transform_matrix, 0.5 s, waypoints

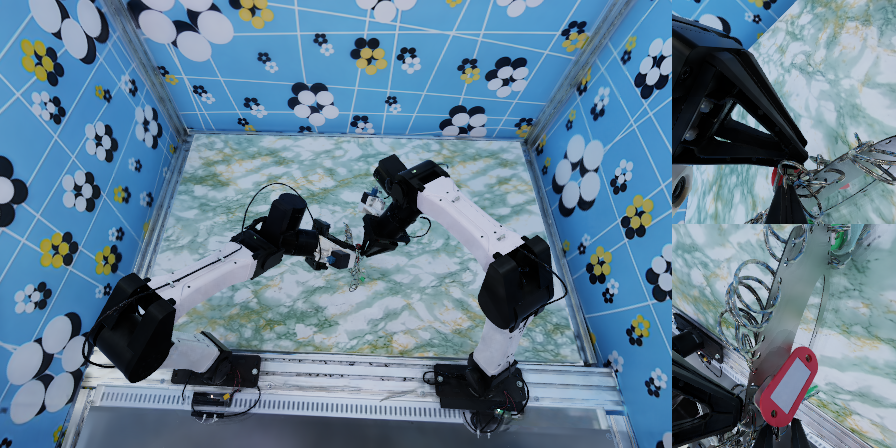R 248 -36 161, -28 47 -84, 20 -82 -53, 10. L 253 5 170, 16 -87 -46, -76 19 -62, 1. Camera -115 12 918, 50 3 -87, 5 -100 -1
right matrix: 0.940 0.202 -0.275 0.248 0.315 -0.823 0.473 -0.036 -0.131 -0.532 -0.837 0.161; gripper: 0.010
left matrix: -0.632 -0.757 0.164 0.253 -0.454 0.191 -0.870 0.005 0.628 -0.624 -0.465 0.170; gripper: 0.001

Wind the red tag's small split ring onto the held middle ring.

right matrix: 0.957 0.210 -0.202 0.253 0.284 -0.819 0.498 -0.035 -0.061 -0.534 -0.844 0.165; gripper: 0.009
left matrix: -0.269 -0.944 0.191 0.251 -0.499 -0.033 -0.866 0.007 0.824 -0.329 -0.462 0.162; gripper: 0.000
